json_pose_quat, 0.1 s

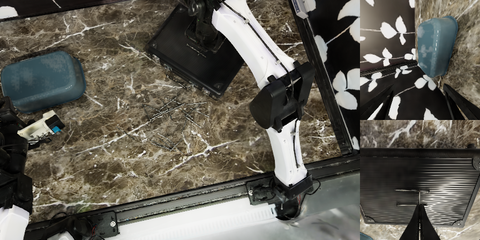R 464 -160 99, 11 -7 -99, -72 -70 -3, 2. L 341 371 155, 89 10 -45, -44 -4 -90, 92. Camera 126 -9 747, 19 -5 -98, -20 -98 1
{"right": {"position": [0.464, -0.160, 0.099], "rotation": [0.012, 0.919, -0.389, 0.066], "gripper": 0.002}, "left": {"position": [0.341, 0.371, 0.155], "rotation": [0.395, -0.633, 0.568, -0.348], "gripper": 0.092}}

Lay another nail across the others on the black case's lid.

{"right": {"position": [0.465, -0.162, 0.104], "rotation": [0.012, 0.917, -0.391, 0.073], "gripper": 0.000}, "left": {"rotation": [0.396, -0.632, 0.568, -0.348]}}
